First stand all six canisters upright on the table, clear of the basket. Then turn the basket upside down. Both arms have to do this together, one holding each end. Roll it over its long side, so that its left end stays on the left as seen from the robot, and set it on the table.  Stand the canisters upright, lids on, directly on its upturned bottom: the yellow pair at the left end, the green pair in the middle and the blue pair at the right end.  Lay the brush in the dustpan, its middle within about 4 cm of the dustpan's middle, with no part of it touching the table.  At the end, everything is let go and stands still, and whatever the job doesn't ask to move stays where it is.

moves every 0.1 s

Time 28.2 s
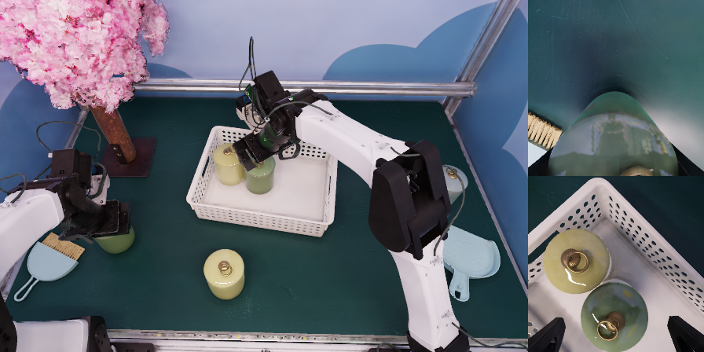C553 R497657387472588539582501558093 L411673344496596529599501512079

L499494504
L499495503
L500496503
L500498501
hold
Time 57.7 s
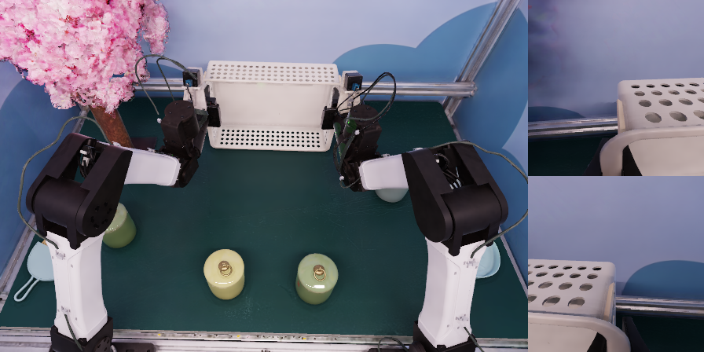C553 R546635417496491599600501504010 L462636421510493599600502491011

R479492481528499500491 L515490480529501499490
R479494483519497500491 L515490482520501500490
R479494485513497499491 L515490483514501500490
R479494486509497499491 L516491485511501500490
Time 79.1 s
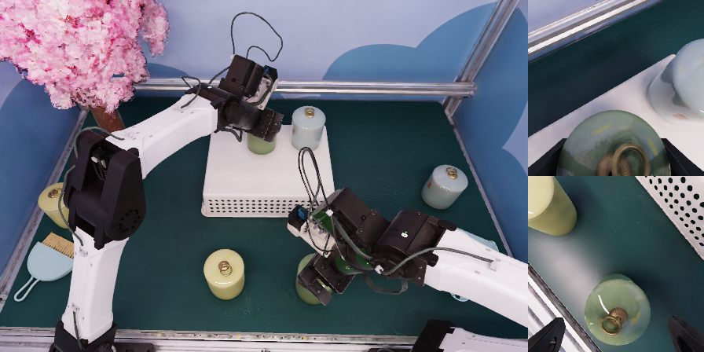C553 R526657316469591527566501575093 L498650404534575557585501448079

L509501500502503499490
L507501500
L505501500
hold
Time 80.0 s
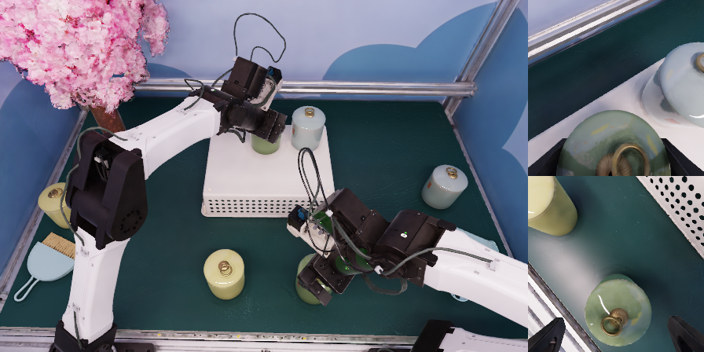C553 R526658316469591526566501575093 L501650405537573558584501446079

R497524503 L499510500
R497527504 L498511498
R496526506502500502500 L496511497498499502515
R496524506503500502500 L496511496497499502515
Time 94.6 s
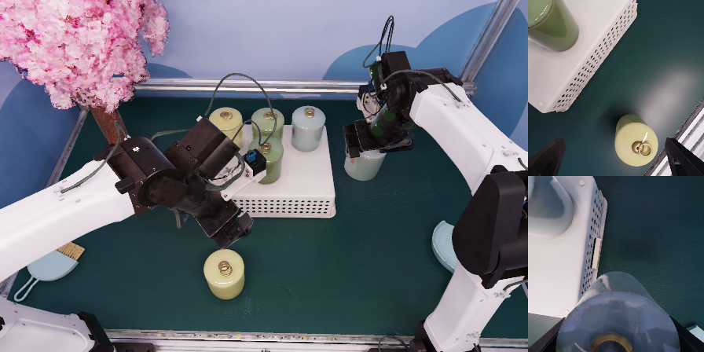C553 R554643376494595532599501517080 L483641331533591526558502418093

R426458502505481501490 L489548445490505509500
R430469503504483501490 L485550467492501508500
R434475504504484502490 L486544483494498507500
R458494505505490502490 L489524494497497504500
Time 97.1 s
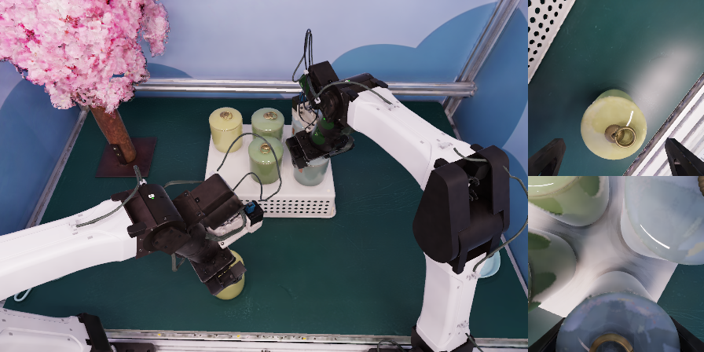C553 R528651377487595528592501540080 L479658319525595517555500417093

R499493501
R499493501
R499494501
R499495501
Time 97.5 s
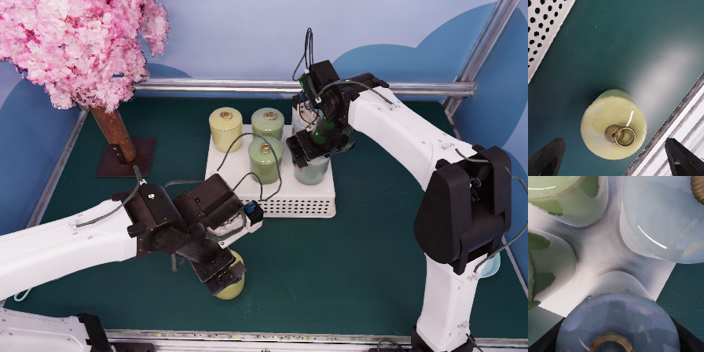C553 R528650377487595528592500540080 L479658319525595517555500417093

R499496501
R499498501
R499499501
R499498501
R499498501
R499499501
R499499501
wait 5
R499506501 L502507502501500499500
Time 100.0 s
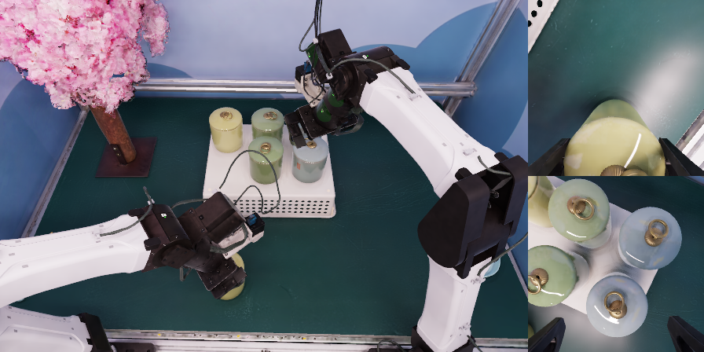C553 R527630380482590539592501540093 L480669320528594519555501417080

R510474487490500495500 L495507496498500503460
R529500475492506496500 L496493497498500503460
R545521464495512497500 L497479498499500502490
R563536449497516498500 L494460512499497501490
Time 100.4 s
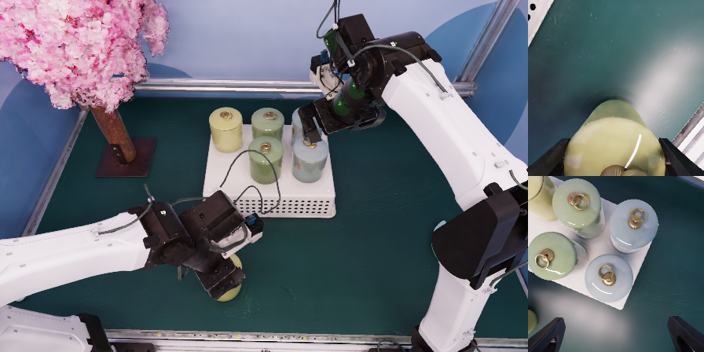C553 R535625370486591538594500535093 L479667320525595517556501417080

R565522452505518501500 L495443529501494498490
R562517458510518503500 L490436547502490497490
R560522460510518503500 L485440554501489499490
R557529462507517503500 L483455558499489502490
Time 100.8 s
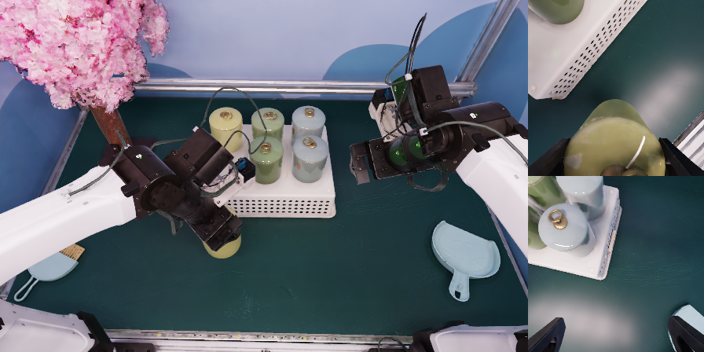C553 R557628351492585551599499517093 L477646337527593526567501426080

R554531463505516503500 L484464560497490503490
R542526472502512502500 L488475565497490502490
R530523478500507501500 L491481570498489501490
R512521490497502501500 L495489573499489500490
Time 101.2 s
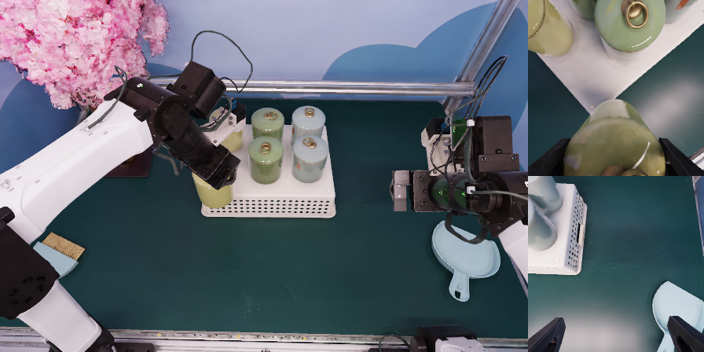C553 R573631340501580560600499500093 L474637361521593529577502436080

R502521496494499501500 L498494574499490499490
R496520500493498501500 L501506557500493499490
R496519500493498501500 L501515540500495499490
R497520499493498501500 L501520517
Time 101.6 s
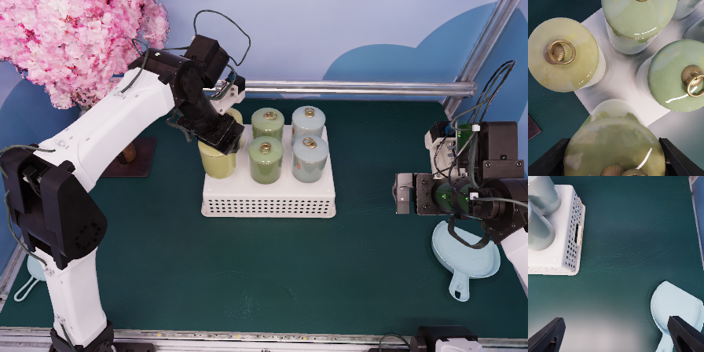C553 R573631340501579561600499500093 L474640378518594529582502443080

R497520499492498501500 L502518510
R497517499493499501500 L501518508
R498510499496499501500 L500521505500499499490
R499505498 L499516503500499499490
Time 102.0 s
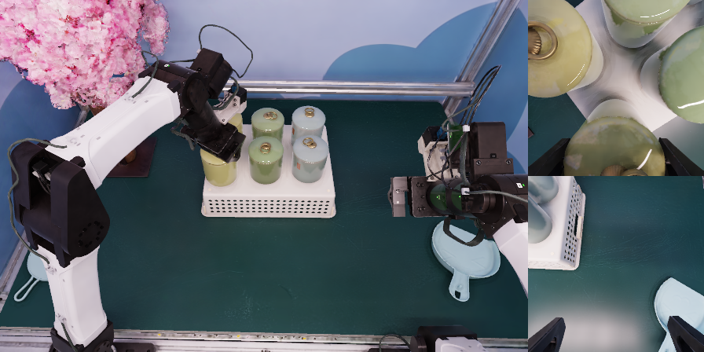C553 R572636340499582557600500501093 L474647378517595527582501443080

R500502498 L499509503500499499490
L499507503500499499490
L499506503499499500490
L499506503
L499506503
L499506503
L499506503
L499506503
L499506503
L499505503
L499505502
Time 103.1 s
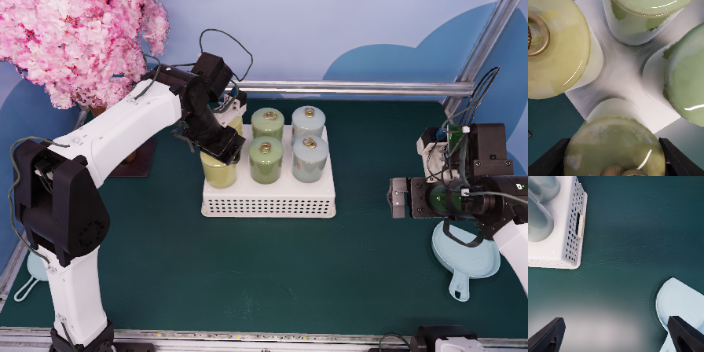C553 R572636340498582557600501502093 L474648378516595526582501443080

L499505502
L500504501
L500504500
L500504499
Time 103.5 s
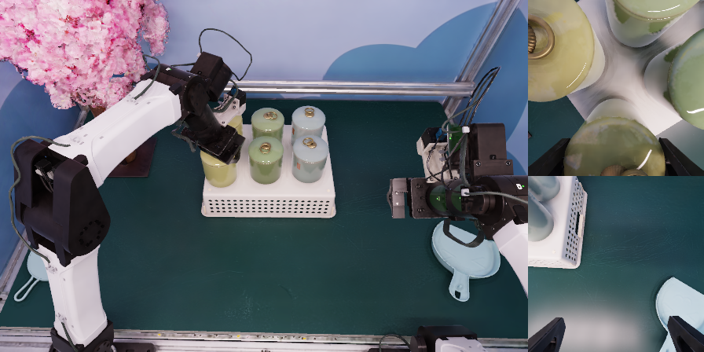C553 R572636340498583556600501502093 L474649379517595527583501444080

L500504498
L500504498
L500504498
L500503499
L500503499
L500503498
L500503498
L500503498
L500503499
L500503499
L500503499
L500503499499500500514
L500503499499500500514
L500503499499500500513
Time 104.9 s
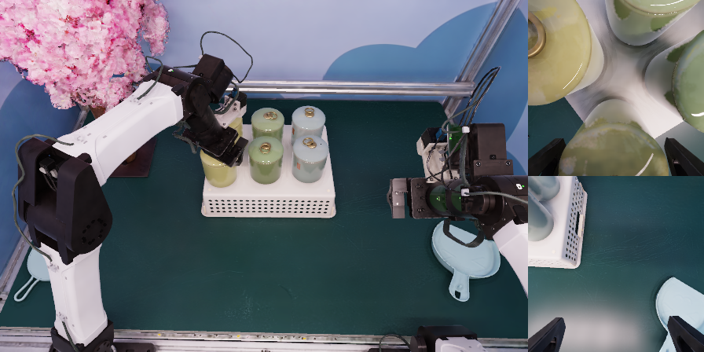C553 R572636340498583556600501502093 L474651379516596525583501444092

L499497498
L500490499
L500489500503500499500
L499489499
L498490498502500499500
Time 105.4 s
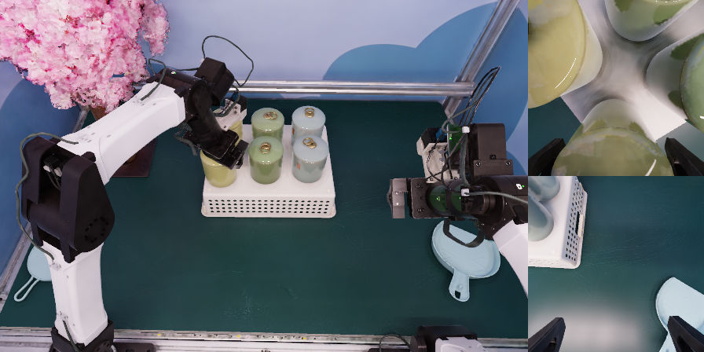C553 R572636340498583556600501502093 L474652379516596524583500444093

L498480496501500500500
L497471494500500500500
L498454495
L498443497
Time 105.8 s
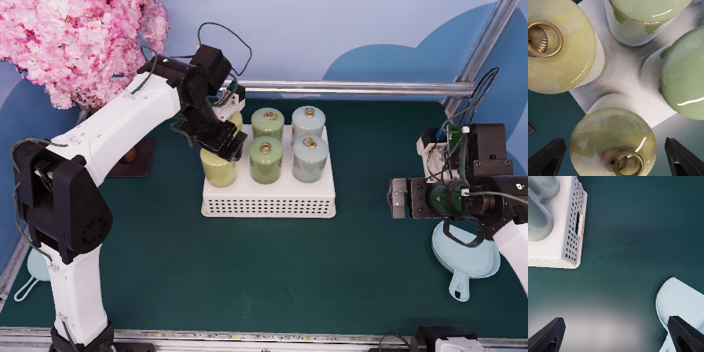C553 R572636340498583556600501502093 L474641379517595527583501444093

L499447485500499500500
L499464469498499502500
L497491442494498503500
L497495426497498502500
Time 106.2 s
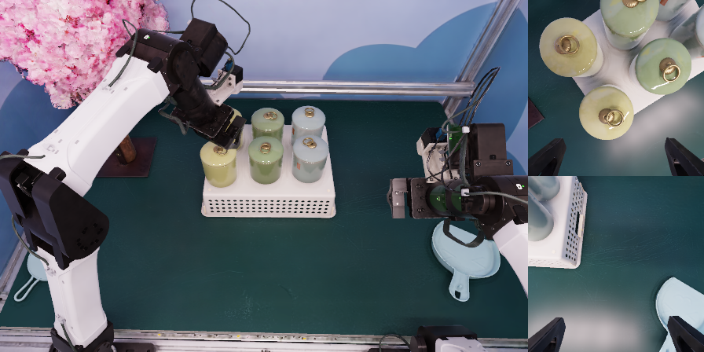C553 R572636340498583556600501502093 L474631369517595526583500445093

L483499421501497500500
L472499432505496498500
L455509454506494498500
L444518471505494498500
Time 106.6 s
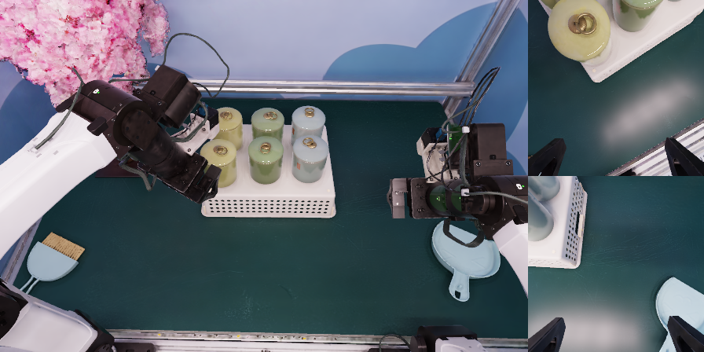C553 R572636340498583556600501502093 L462632344518595527585499447093

L437524481504495499500
L435526483504499499500
L438524482504502499500
L439524481504505499500
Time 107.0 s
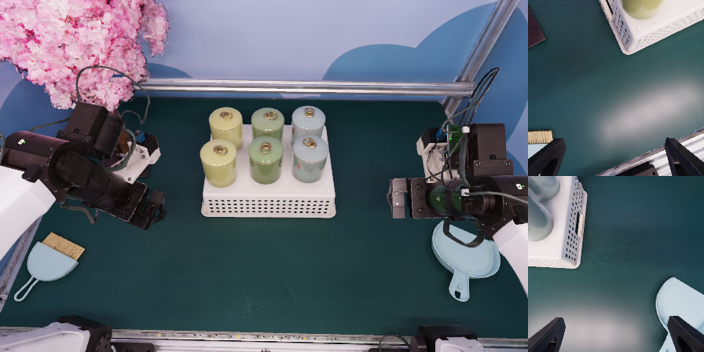C553 R572636340498583556600501502093 L437641337516594530591498458093

L440524481504506499460
L440525480504508499460
L440525480504510500474
L440525480505511500494
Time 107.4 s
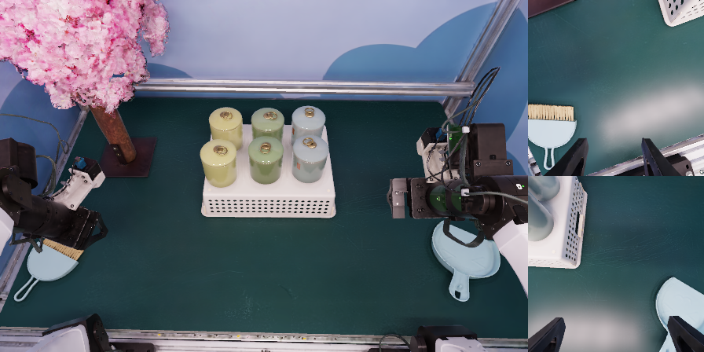C553 R572636340498583556600501502093 L412650330514594533594498466050

L440525480505513501500
L440527481505514501500
L439527482505514501500
L437528482505513501500
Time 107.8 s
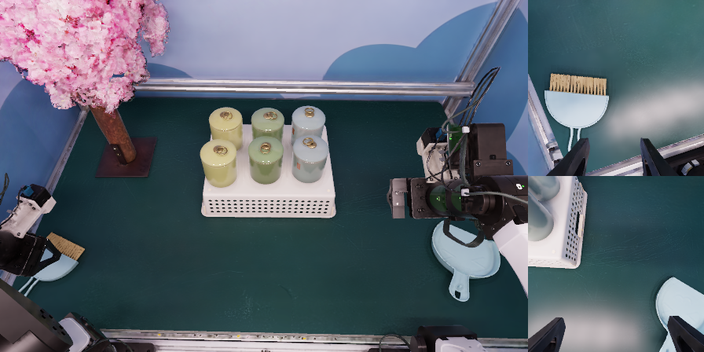C553 R572636340498583556600501502093 L389660322515593533595497468049

L441527484506512502500
L442525487506511503500
L462522495506511504500
L481523501506510503500
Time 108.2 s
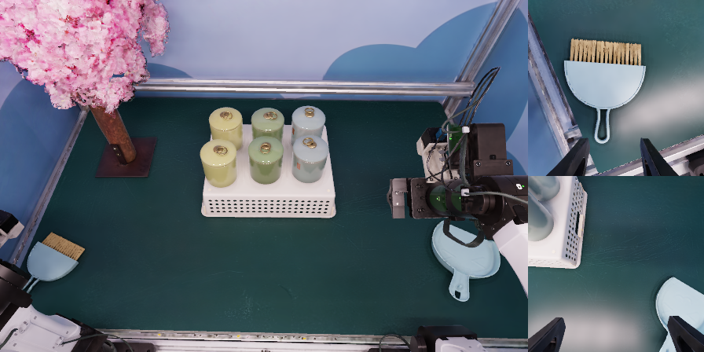C553 R572636340498583556600501502093 L373669316516593533594496465049

L500500500500500500500
L500500500
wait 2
L497503499493501503500
L494506498486502506500
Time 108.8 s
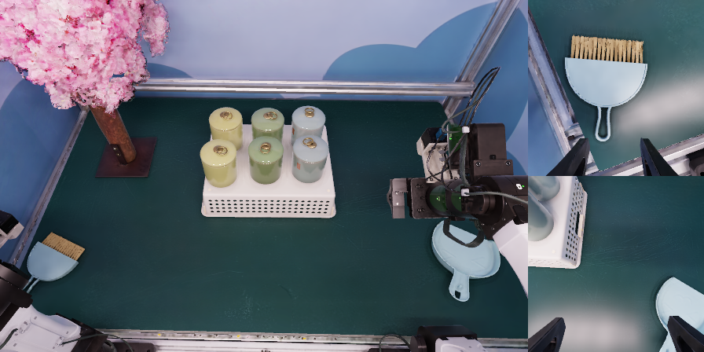C553 R572636340498583556600501502093 L373669316515594531594497465049

L490509500477504511500
L488510501471505513500
L486513502473503512500
L484518502477500511500
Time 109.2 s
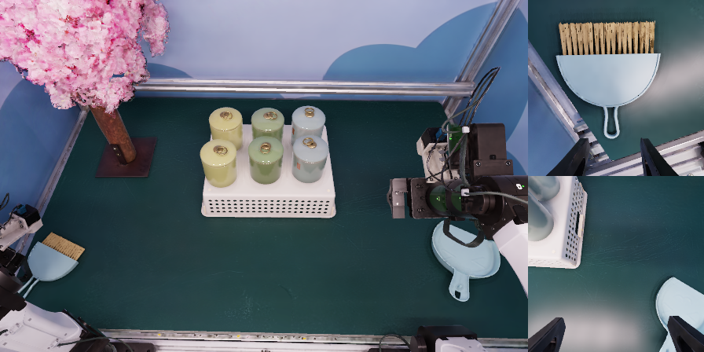C553 R572636340498583556600501502093 L371673318504600508590500457049

L488527499485498507500
L491533499492497504500
L497533497495498502500
L501530496496499500500
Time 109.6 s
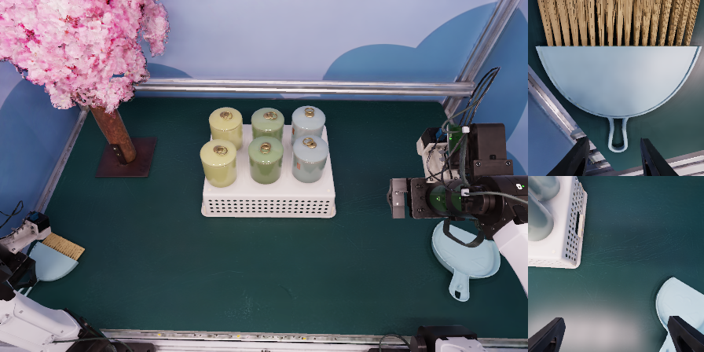C553 R572636340498583556600501502093 L369681318499600500591501459049

L500521498
L500516500
L502514499
L504514498497500498500
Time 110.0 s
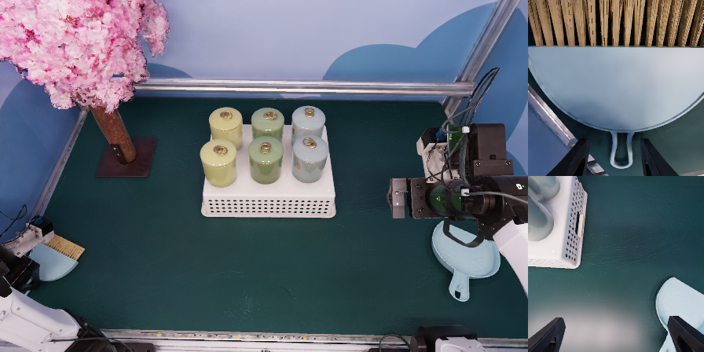C553 R572636340498583556600501502093 L368685318497600501591503459049

L505512497497500497500
L506509496497500497500
L506507496497501497500
L506506496497501497500
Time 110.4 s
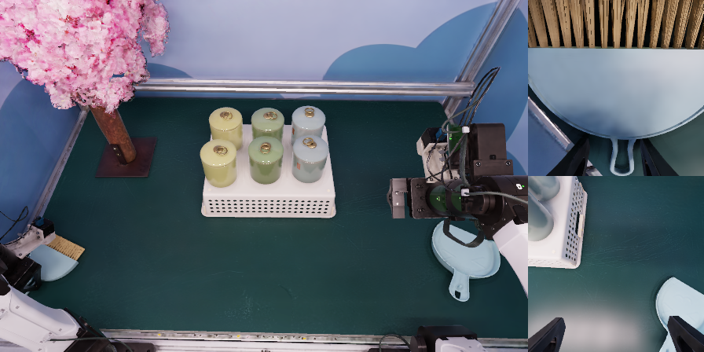C553 R572636340498583556600501502093 L368687318497600501591503459049

L506505496497501497460
L506505496497501497460
L508505495496500496471
L508505495496500496480
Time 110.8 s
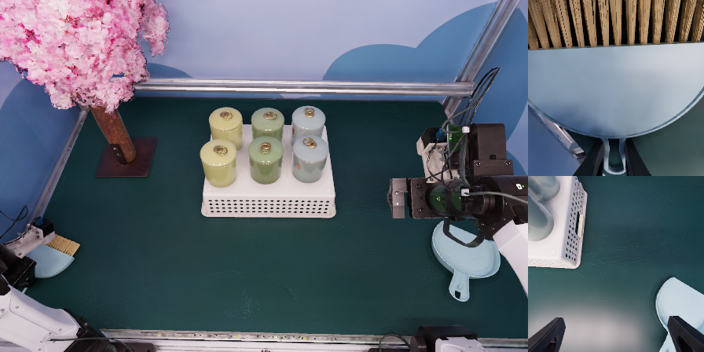C553 R572636340498583556600501502093 L368687319496600501591504459021

L508505495496500496480
L508505495497500495480
L508505495497500495490
L508505495497500495490
L509505494497500495490
L510505494496500495490
L511494493496500494490
L512484492496500494490
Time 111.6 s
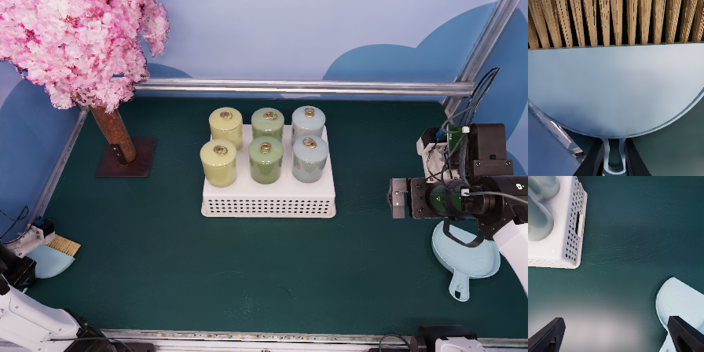C553 R572636340498583556600501502093 L369686318498600499591502459021

L524475493496499495490
L533467497498497497490
L551470501500494500490
L566480500501490501490
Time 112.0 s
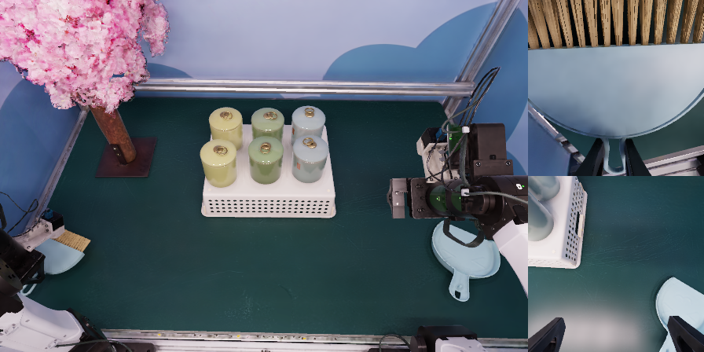C553 R572636340498583556600501502093 L380679318499600498591500459020

L579491496499487499490
L579495494499484498490
L575495497500481499490
L574495499501479500490
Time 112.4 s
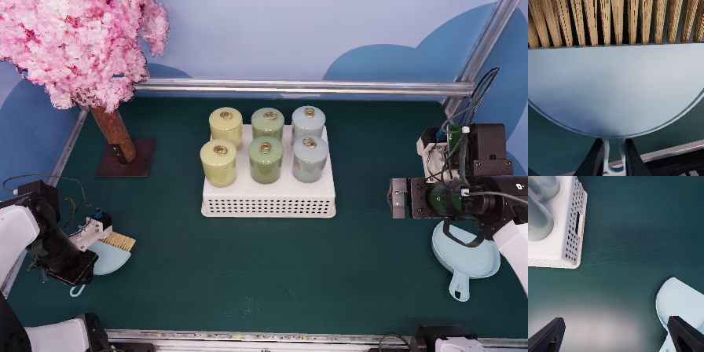C553 R572636340498583556600501502093 L406678317499600497592500461020

L574495500501477500490
L575495501501475499490
L574496501502473499490
L575496502502473499490
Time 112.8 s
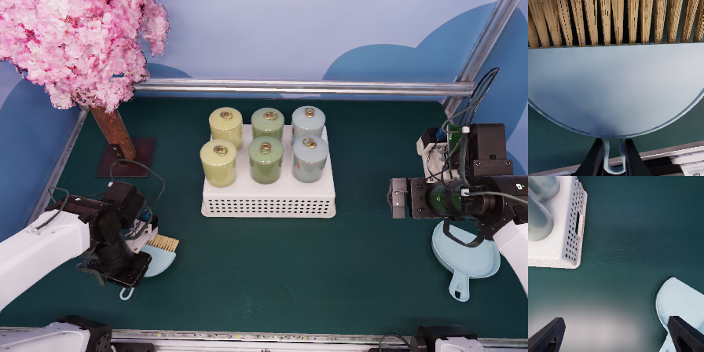C553 R572636340498583556600501502093 L431678314497600495595501468020

L576494507503472499490
L579491514505473498490
L575490516506474496490
L569491514506477496490
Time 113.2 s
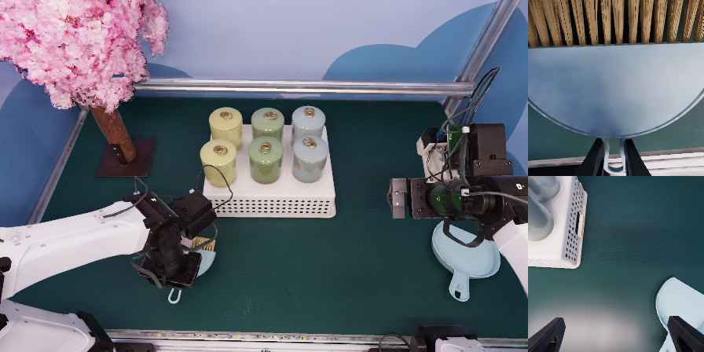C553 R572636340498583556600501502093 L455678313496600494598503483020

L548499511505481496490
L530505510505486497490
L514509508504490497490
L508510508504494498490
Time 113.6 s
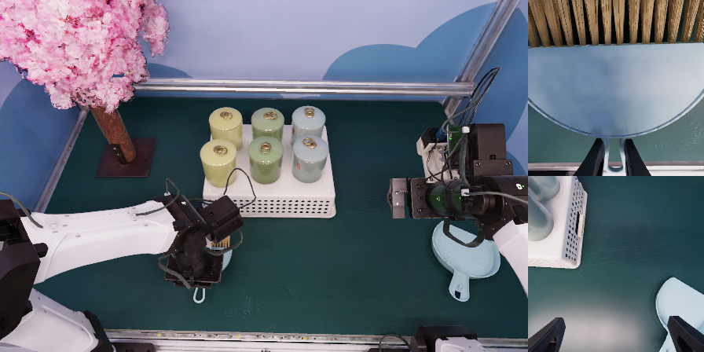C553 R572636340498583556600501502093 L464680314498600496600502495020

L504511506503496499490
L502511504502498500490
L502507504
L503503505
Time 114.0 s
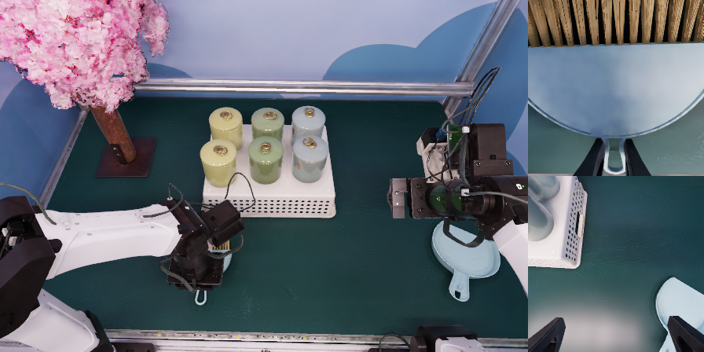C553 R572636340498583556600501502093 L464684314498600495600502497020

L503500505503499499490
L502499504
L501499504
L501499503
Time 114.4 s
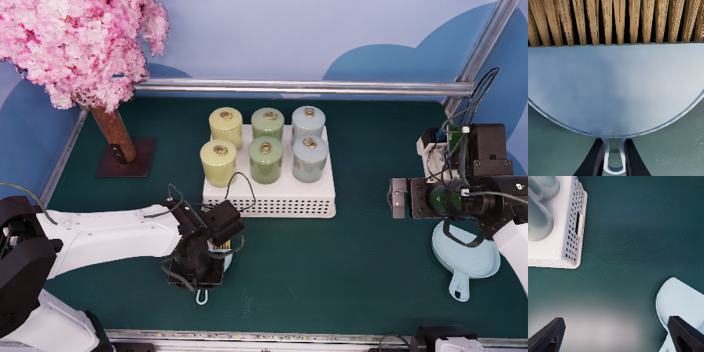C553 R572636340498583556600501502093 L465684314499600496600501497020

L501498503
L500498503
L500498503
L500498502
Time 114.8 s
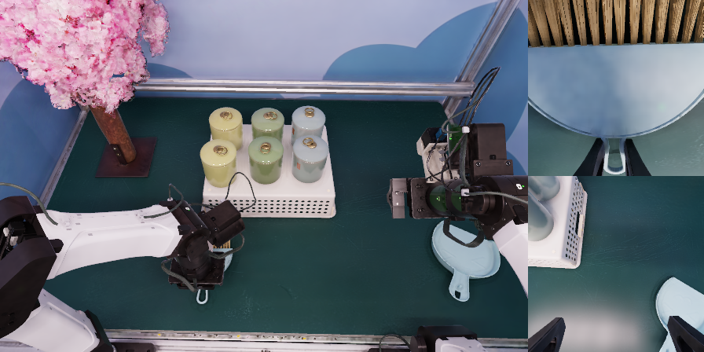C553 R572636340498583556600501502093 L465684315498600497600502498020

L500498502
L501498501
L501498501
L501498501
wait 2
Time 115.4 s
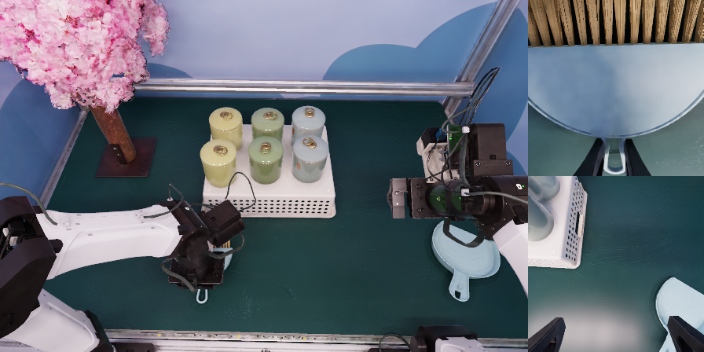C553 R572636340498583556600501502093 L465684315498600498600502498020

hold
hold
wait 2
R493502498500501499500 L501501500
R487504496 L501503501
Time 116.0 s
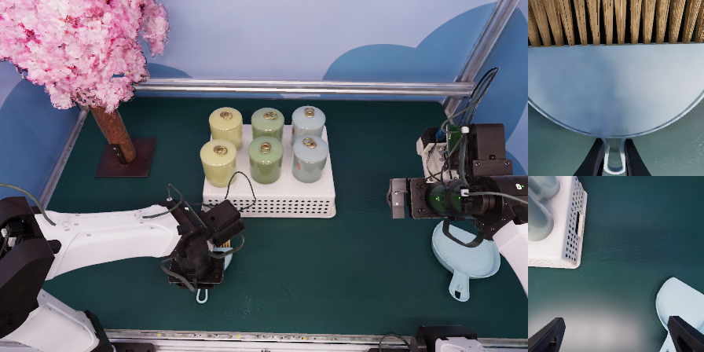C553 R571636339498583556600501503093 L465684315498600498600502498020

R477507493499502499500 L501503500500500500528
R472509491500504499500 L500503500500500500528
R466511490500506499500 L499503499499500500524
R463512489500508499500 L497503497498500501500
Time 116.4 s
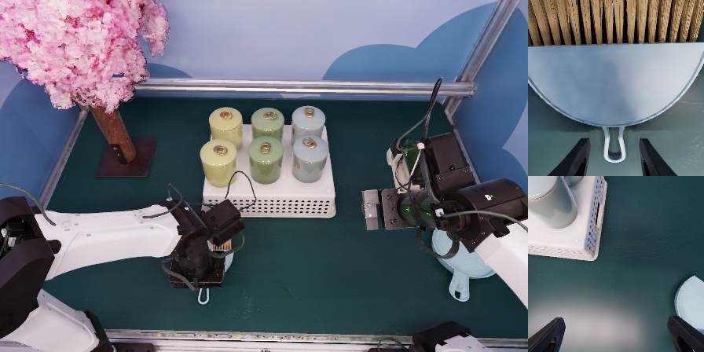C553 R558640336495584554600500508093 L465684315499600498600501498047

R460512490501510500500 L495491496498500502500
R458514490501511500500 L494480494497501503500
R457516490501511500500 L491462499500501502500
R456515491501512500500 L489450504502501502500
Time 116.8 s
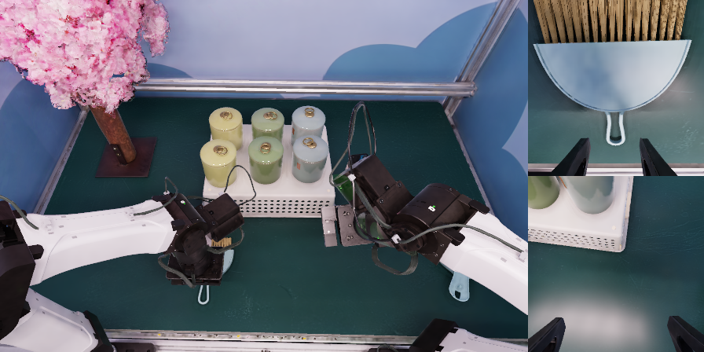C553 R540645331496586552600499509093 L465677316500600499600500498047

R456513492502512501460 L471448515510501502500
R453509494503511502460 L453451525515502503500
R451504495504511503474 L439456531519502504500
R448504495505510503493 L438456534521505504500
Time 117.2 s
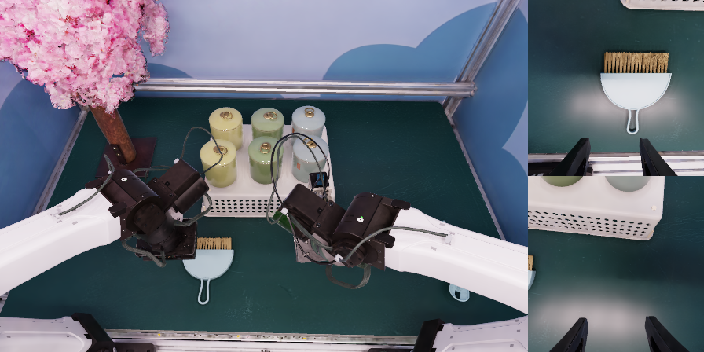C553 R523651326499587549600498506050 L453659325503598518600496501047

R448506494504509502500 L441457536523507504540
R449508492504508502500 L444456538523509504540
R450508492503508502500 L449456539523510504527
R450508492503507501500 L454455541524511504507
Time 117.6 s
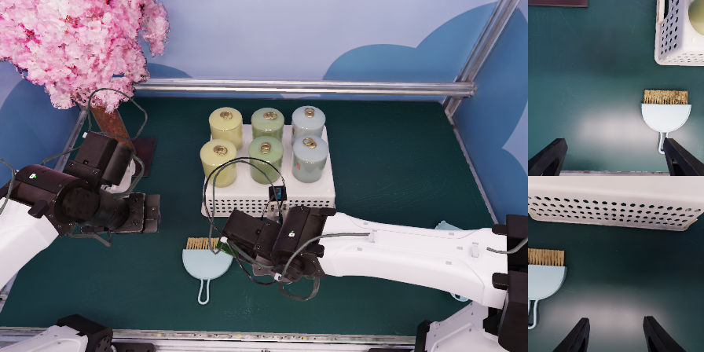C553 R505656322499587549600499503048 L432646336501592540600498503091

R450508491503507500500 L467464534519512503500
R451510490503506499500 L477471528516512503500
R453511489502506498500 L493481520510511502500
R455512489502505498500 L501488515508509500500
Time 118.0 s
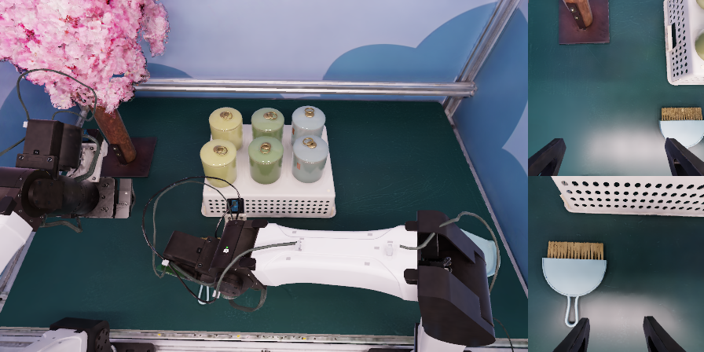C553 R485660318498588548600502501048 L423640342500586550600502498093

R458513490502505497500 L506491512506507499500
R461515490502505497500 L505492511505505499500
R467517492502504496500 L504493511505504499500
R474519493503503496500 L503493510504503499500
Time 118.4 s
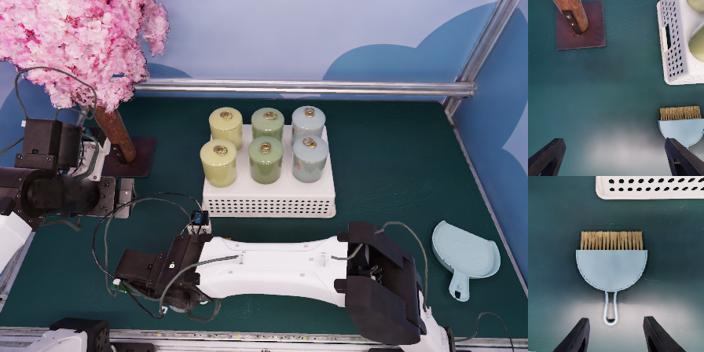C553 R469666315497588547600504498048 L424639343502585552600502494093

R489521497503503496500 L503493509504502498500
R499522499503502495500 L502495507503501499500
R504515502503502496500 L501498505
R505511503503502496500 L500500502
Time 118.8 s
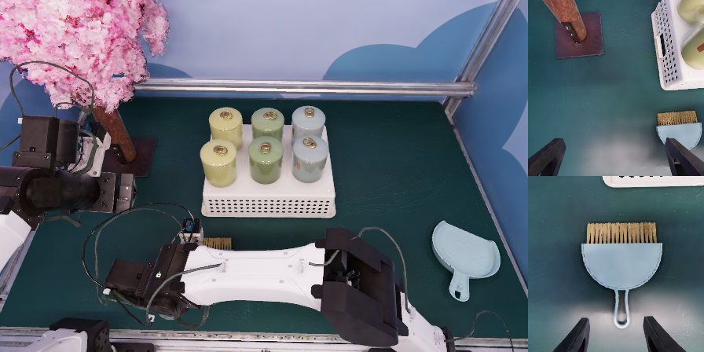C553 R466670314498588547600504497048 L425637345504584555600501492093

R506509502503502496500
R507509502503501495500
R507509502503501495500
R508509502503501495500
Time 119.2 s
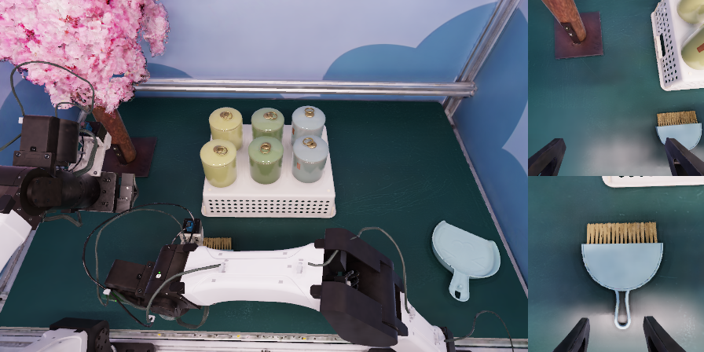C553 R466670314498588547600504497048 L425638345504584555600501492093

R507508502503501495500
R506505501502500496500
R503501500502500497500
R502499500
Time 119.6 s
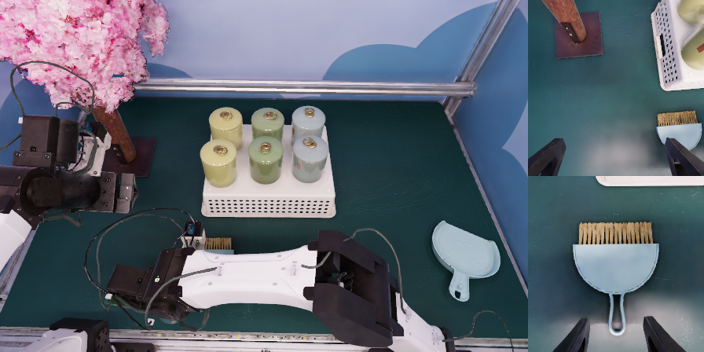C553 R468672315502587549600500496048 L425638345504584555600501492093

R501499500
hold
R499498500
R498498500
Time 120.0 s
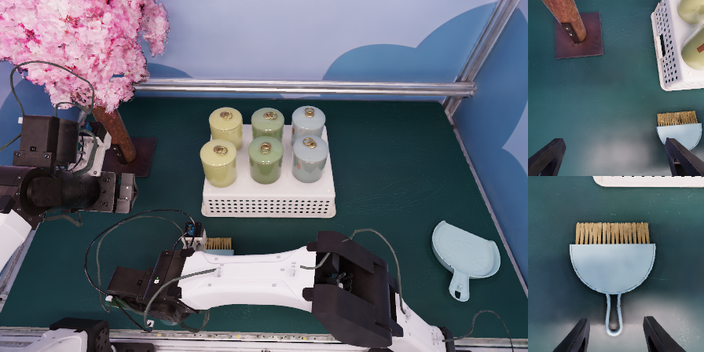C553 R468672315503587550600499496048 L425638345504584555600501492093

R498498500
R498498500
R498498500
R498499500
R498499500
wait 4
R497511500500499501500
